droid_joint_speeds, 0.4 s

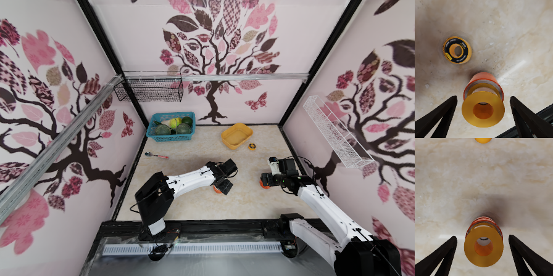R joints 2 58 32 -37 -1 -1, 237 -291 77, 46 3 -89, 6 -100 -1, 87. L joints -56 102 72 -46 -3 -16, 213 -4 68, 18 -15 -97, -65 -76 0, 88. Camera -57 63 797, 64 0 -77, -1 -100 -1

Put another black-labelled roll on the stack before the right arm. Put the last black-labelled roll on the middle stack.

[-0.04, 0.39, 0.63, -0.30, -0.07, -0.09, 0.00, 0.11, 0.10, 0.59, -0.58, 0.05, 0.03, 0.00]
